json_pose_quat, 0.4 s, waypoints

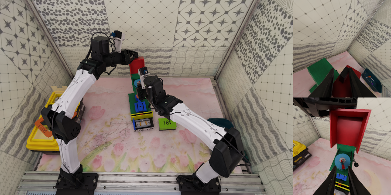R 395 -12 312, 84 40 -37, 43 -90 0, 28. L 512 32 408, 66 -70 -26, -59 -71 39, 35. Camera -120 -50 883, 60 2 -80, 2 -100 0
{"right": {"position": [0.395, -0.012, 0.312], "rotation": [0.122, -0.808, -0.184, -0.546], "gripper": 0.028}, "left": {"position": [0.512, 0.032, 0.408], "rotation": [0.350, 0.778, -0.158, 0.497], "gripper": 0.035}}

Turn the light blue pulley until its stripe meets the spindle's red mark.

{"right": {"position": [0.405, -0.007, 0.305], "rotation": [0.132, -0.799, -0.196, -0.552], "gripper": 0.042}}
